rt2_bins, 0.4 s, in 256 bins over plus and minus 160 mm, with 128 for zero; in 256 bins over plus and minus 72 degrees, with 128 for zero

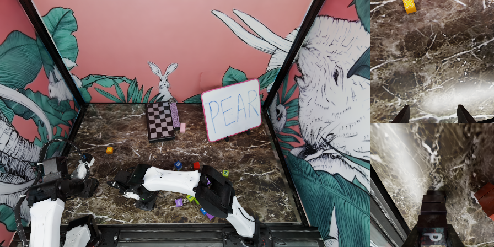R 123 88 65, -1 -2 -100, 97 -24 0, 28. L 170 321 148, 47 -10 -88, -21 -98 -1, 54. Camera -136 -36 910, 63 -2 -78, -1 -100 2

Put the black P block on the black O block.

0 128 128 128 128 128 128 206 128 128 128 128 128 128 107
